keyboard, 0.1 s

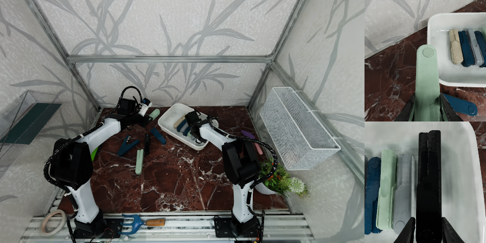R 120 728 499, 24 85 47, 81 9 -58, 32. L -196 649 564, 42 66 62, 83 -1 -55, 30. Camera 795, 0 77 64, 100 0 0

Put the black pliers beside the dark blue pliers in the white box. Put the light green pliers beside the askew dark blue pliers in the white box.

R> a2 f1 w1 x7 L> x7
